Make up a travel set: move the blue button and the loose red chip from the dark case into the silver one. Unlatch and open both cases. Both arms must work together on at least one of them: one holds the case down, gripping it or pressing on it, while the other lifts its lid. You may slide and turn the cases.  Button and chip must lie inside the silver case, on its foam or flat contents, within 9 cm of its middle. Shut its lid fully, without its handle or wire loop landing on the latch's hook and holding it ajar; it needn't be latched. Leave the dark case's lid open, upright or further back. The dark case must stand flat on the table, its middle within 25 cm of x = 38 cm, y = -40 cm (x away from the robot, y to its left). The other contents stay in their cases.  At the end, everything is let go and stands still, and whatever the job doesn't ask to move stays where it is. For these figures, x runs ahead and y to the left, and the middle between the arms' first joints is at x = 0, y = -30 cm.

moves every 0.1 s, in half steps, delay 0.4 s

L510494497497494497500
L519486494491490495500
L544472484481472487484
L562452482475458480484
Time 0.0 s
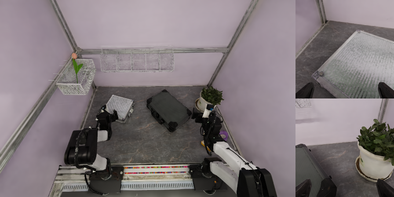C551 R589670370506519598600505493092 L423694379477539589597499526093

L579458471464438472476
L576488449448422468484
L570526426434412470476
L566554407425406472484
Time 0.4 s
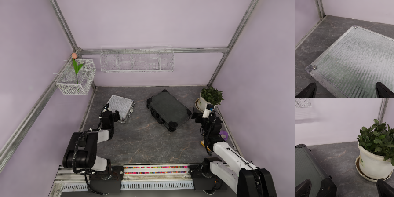C551 R589670370506519598600505493092 L430692379476545586596496528081

L561558399427410478480
L558542400433414480488
L534524408447428487490
L506514415460444494495
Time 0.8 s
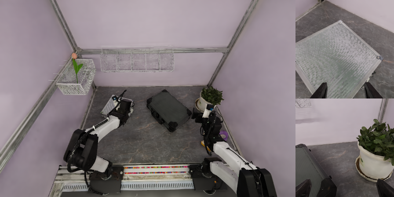C551 R589670370506519598600505493092 L451684381469564571585484551050

L482506427470462502500
L479500447479478505500
L481498465485486507500
L484496475489492507500
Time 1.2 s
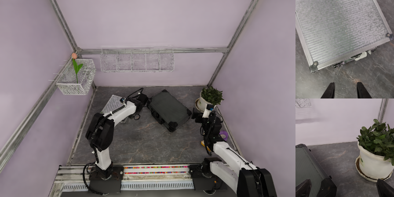C551 R589670370506519598600505493092 L465690374463584540561490578032

L485496482491496507500
L487496484491496507500
L488496487493498506500
L491496490493500506500
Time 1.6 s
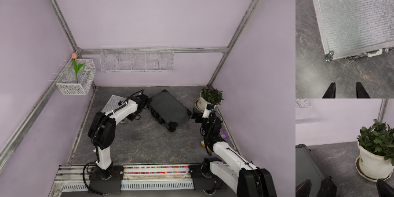C551 R589670370506519598600505493092 L464691369460587529552496586031

L493498491496500505500
L495498496
hold
hold
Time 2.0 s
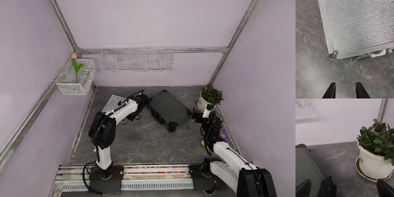C551 R589670370506519598600505493092 L463691368458587526550498587031

hold
hold
hold
hold
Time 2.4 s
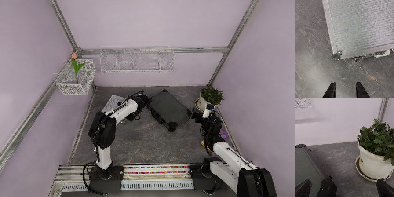C551 R589670370506519598600505493092 L463691366457587524550501587031

hold
R487500500497498497500 L501510504502500501494
R474500497496494494500 L502520507500500500494
R438502494489488483489 L503546510501500498482
R409496492484482473489 L504568512501500498485
R380490490480478463483 L500584513501502498483
R372486489477480458489 L495590513501502498490
R371502487473480452483 L485574518
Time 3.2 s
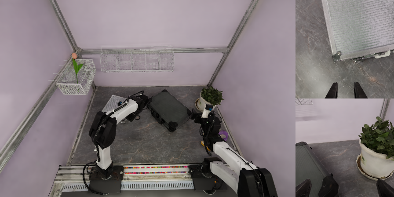C551 R587672369504521598600504495090 L463692367457587524550501587021

R375520486468482448489 L475558521
R382536484469484446484 L463536520
R380542484471482447489 L455522518
R380550484472482449484 L446512512
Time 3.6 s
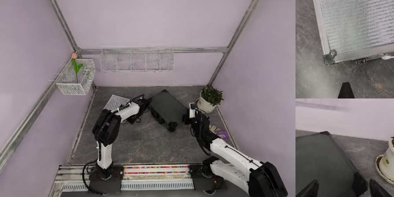C551 R563671368489531595598489515069 L463704368456587523550503587000

R380552486474480450489 L445504512
R390546487476482455487 L439496510
R399542486479482458492 L434488512505504498500
R432530488484486469493 L433486514507504498500
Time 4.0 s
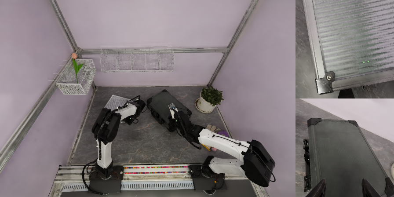C551 R539676365485549586589469533048 L457710370456587523549502587000

R457522490488490474500 L436486517507504498500
R487512495494496483500 L439486520507504498500
R494504498498498489500 L438486524507504498500
R499500497498500493500 L446482521509504499500
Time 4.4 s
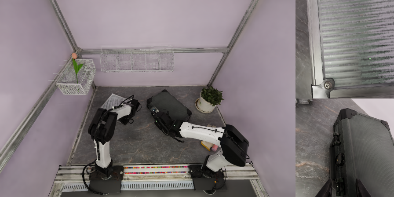C551 R518684363486563577576457549033 L448712371456587521549503587000

R498496499 L453480519509504499500
R496496501 L479474510510506497500
R493494502 L500468500510506497500
R495496502 L513448494510504497500
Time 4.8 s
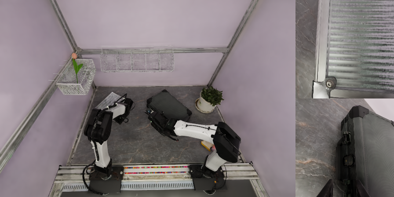C551 R515687362489567573572454553031 L438712372456588520548504587000

L519430490509504499500
L517404487507504498500
L516380491507504498500
L522384491513516500500
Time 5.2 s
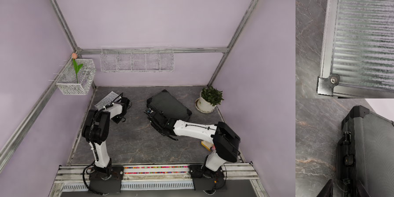C551 R514687362489567573571454553031 L435710373456587521549503587000

L530404483516530502500
L546442474521552506500
L555466473525566507500
L561480484531576507500
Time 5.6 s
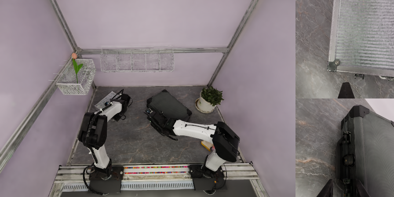C551 R515687362490567573571453553031 L438697373457587525552500586000

L570474502538580506500
L575466515544582501500
L581462517545582499500
L572464520539568497500
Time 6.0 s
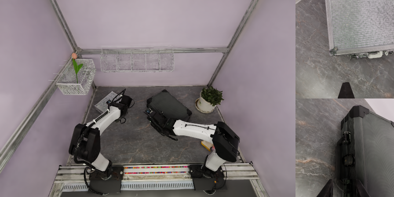C551 R515687362490567573571453553031 L444689367463583541570496571000

L565466522533556497500
L549470524525538494500
L536474518519526494500
L527476514515518493500
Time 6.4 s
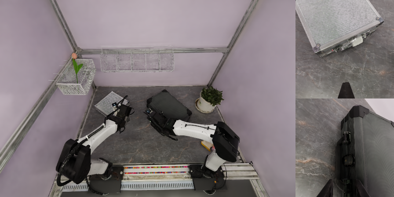C551 R515687362490567573570453553031 L451688364479575563591491541000

L522478510514514492500
L521480508512512491500
L519482507512510491500
L517484506510508491500
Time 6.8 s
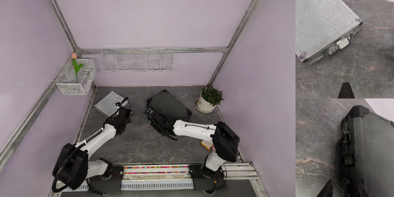C551 R515687362490567573570453553031 L456687365488570570596491526000

L512488507507506494500
L509494505504502495500
L504498501
hold
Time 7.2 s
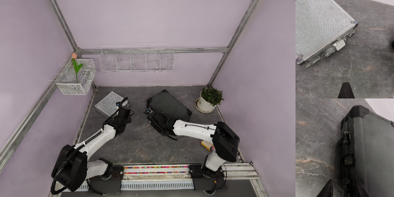C551 R515687362490567573570453553031 L457685366492568573597488522000

hold
hold
hold
R500504511
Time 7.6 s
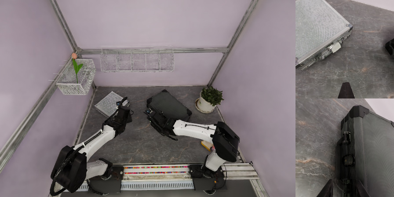C551 R515687362490567573570453553031 L459684367495566575597485519000

R501506522
R502514541499500497495
R505518555496498499495
R506522564496498499494
R505522562
R496522541
R491522524497496503500
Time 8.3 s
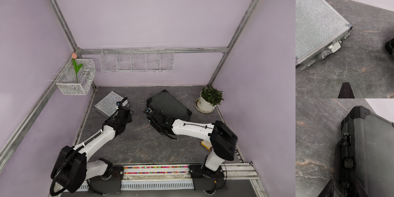C551 R514688365491567573570452553027 L459684367495566575597485519000

R490518509
R492514505
R493512502
R492514499
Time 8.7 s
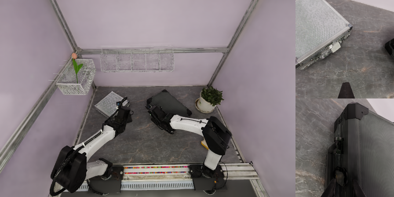C551 R516692374493569572569451553023 L459684367495566575597485520000

R489514494
R490514492
R487514489504498501500
R484516486510496502500
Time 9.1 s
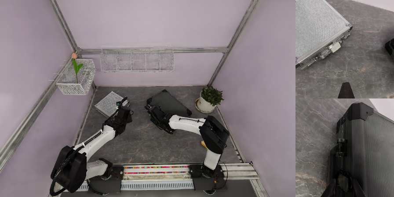C551 R514694374492569572569452554023 L459684367495567575597485520000

R485524488519492494500
R489536490526490486500
R495538496534488478495
R502532505539490476495
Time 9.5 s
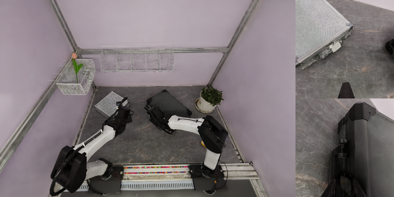C551 R513695374492568573569451554023 L459684366495567574597485520000

R505516510536492477495
R502506511531496479500
R505494510524498481482
R512492509520500482483
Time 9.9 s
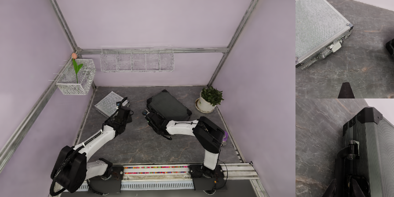C551 R511700372491559580562440551020 L458684366495567574597485520000

R515502501520500475493
R506518496521496467500
R506520496525496460500
R508518496526498458500
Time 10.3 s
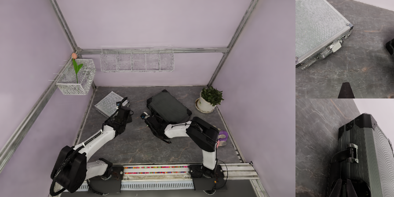C551 R511700374495547588554427542005 L458684366495567574597485520000

R510518497525498460497
R511516498523498461497
R511508500518498468497
R511498500512498474497
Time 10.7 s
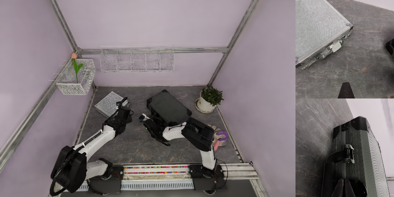C551 R511700374501536593543416532003 L458684366495567574597485520000

R512482496502494488497
R514466492495492496497
R519446483490488505497
R522430474483486511497
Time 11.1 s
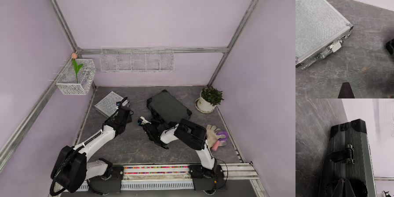C551 R510702374506524597529407522003 L458684366495567574597485520000

R529416466484482515497 L511498498504508501500
R532406465486482516497 L521498495506514502500
R535406462492482516497 L552492487516532504500
R535408462494482517497 L579484487524546505500
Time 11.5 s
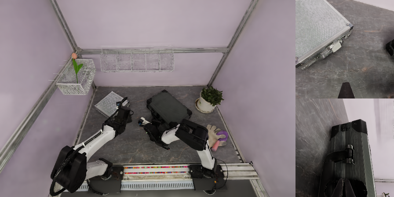C551 R511701373502528596529408526003 L458684366495567574597485520000

R538416461499480515497 L609476480534564506500
R538422461499480515497 L628468481541576504500
R536424464503482514497 L637464482545580504500
R537426469506484513497 L638462484546582502500
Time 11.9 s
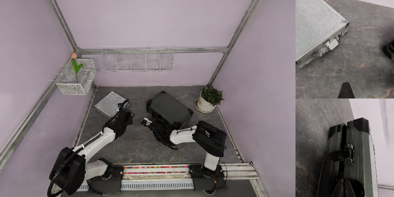C551 R515695366489540591532415541004 L462686364499565576598487512000

R534428476509486512497 L622472498542568501500
R531428484509488512497 L606488507536556500500
R525428494510492512497 L582514521526538499500
R523428502512496513497 L564524530518526496500
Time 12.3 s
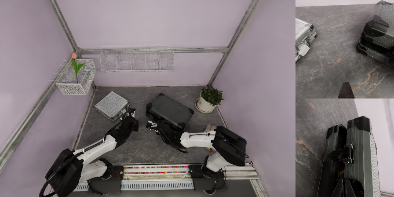C551 R519691358476547585530420552004 L479686358525555580597492475000

R516434508516500510497 L547526534515516493500
R511438510518502509497 L541522534514512490500
R507452509525504507497 L533508527514510490500
R504464506531502503497 L526498522512508490500
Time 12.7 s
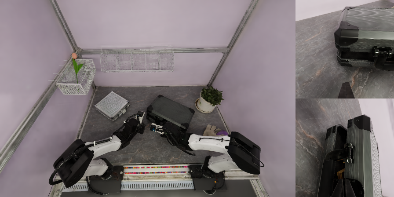C551 R522689353468551580527424559004 L492690358542547577588500453000

R505464508530504505497 L519486518512506490500
R506462513526506505497 L517486513509506493500
R505460515519506507497 L512490509507506494500
R505460515518506509497 L510492508506506496500
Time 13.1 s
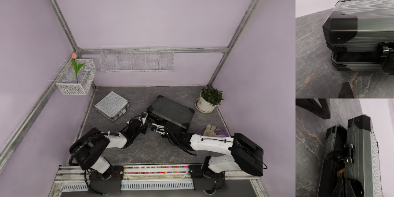C551 R523688352467551580526424559004 L496697362545546577586501449000

R505460515516506508497 L511494506503506497500
R505460515516506508497 L509498505503506497500
R505460515516506510497 L506498507
R503460514516506510497 L504498506
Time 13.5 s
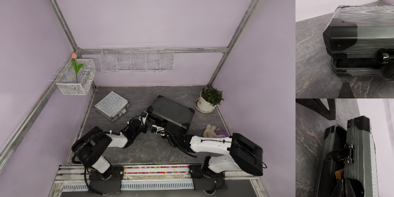C551 R523689351467548582524421556004 L497696363546543578586500449000

R500460513514506509497 L503494503
R500462513513506511497 L504494501
R500462513511506510497 L501496503
R500462513511506510497
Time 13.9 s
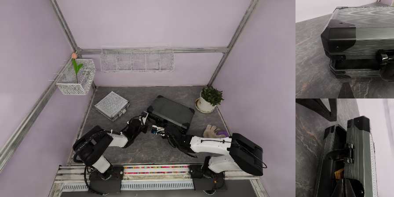C551 R524689351467547582523420555004 L498696363548542577585500447000

R498464512509506512497
R498468512509506512497
R496472511506506513497
R497476509506504513497
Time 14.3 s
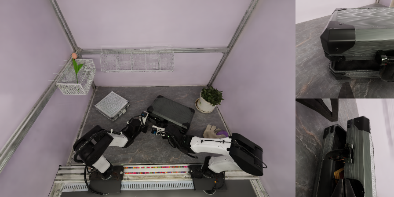C551 R524688351468546583523419554004 L498695363549541577584499446000

R497478509504504512497
R497478509505504510497
R495482509503504510497
R495484507503502510497
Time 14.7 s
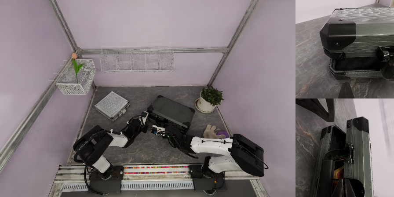C551 R524687352468544584523418552004 L498695363549541577584499446000

R495484507503502510497
R495484507504502508497
R495484507504502508497
R495484507504502508497
R495484507504502508497
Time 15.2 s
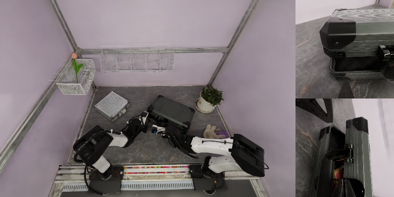C551 R524686352468543584524418551004 L498695363549540577584499447000

R495486507504502506497
R495486507504502506497
R495486507504500506497
R494488504
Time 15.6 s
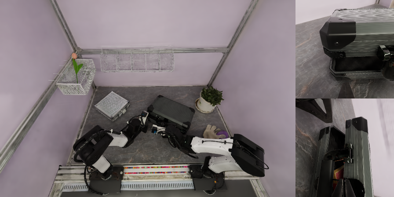C551 R524686352468543584525418551003 L498695364549540577584499447000

R494490504
R495492502
R495492502
R495492502
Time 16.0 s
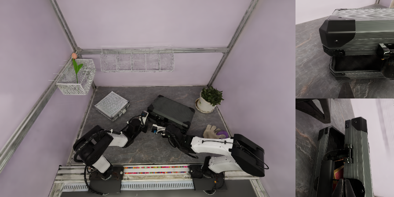C551 R524686352468542585526418551003 L498695364549540577584499447000

R495492502
R495492502
R495492502
R495492502
R495492502
R495492502
R495492502
R499488502499498504497 L510506508500496500500
R506486502 L519512518500494500500
R506482502496496505497 L529516532
R504484499494496504497 L529514543
R503488499490496503497 L532510546
R503492499487496502497 L530510545504498495500
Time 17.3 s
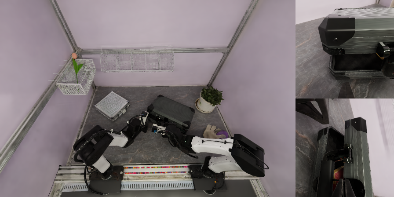C551 R524685353468542585527418550003 L499696364549541577585500447000

R501494498486496503497 L523520530
R501496498484496503497 L514526520
R503494499483496505497 L507528509
R503490499482496504497 L504524506504498495500
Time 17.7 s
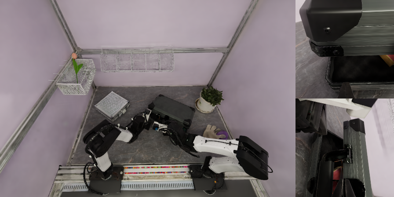C551 R525681354467541585530419550003 L503699371547543577585500448000

R506484502482496504497 L501520503
R507478505482494504497 L499520497
R510472508482494504497 L496520494
R511470510482494504497 L496522494
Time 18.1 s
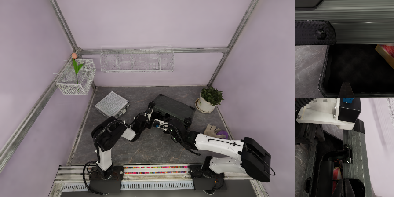C551 R526677356466543584532421553003 L506703374547541578585500448000

R513468516482494504497 L496522494
R515466518479494505497 L496522494
R518464526477492504497 L494520493
R521464529477492504497 L495520492494500504500
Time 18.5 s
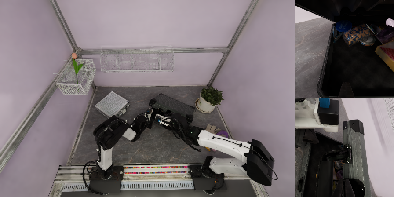C551 R528670359465545582534425556003 L506703375548539579585500448000

R520470533475490504497 L495520492494500504500
R518476532475490506497 L495520492494500504500
R519480537473490505497 L495520492494500504500
R520482539473490505497 L495520492494500504500
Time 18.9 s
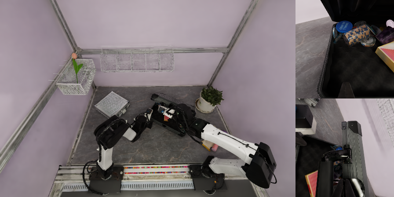C551 R532660366464547581538429559003 L507703375548538579586499448000

R524484545472490507497 L495520492494500504500
R526486550474488507497 L495520492494500504500
R526492552474488507497 L495520492493500506500
R526498550474488507497 L495520492493500506500
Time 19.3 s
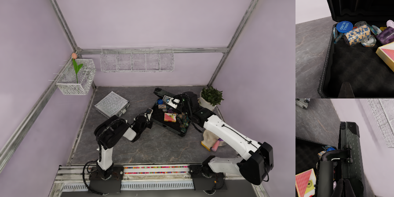C551 R538651375463551578541434563003 L507703375548537579586499448000

R524504549473488509497 L494516493496500505500
R526508550473488509497 L494516493496500505500
R528514553475490510497 L495516492496500505500
R528518553475488510497 L496516494496500505500
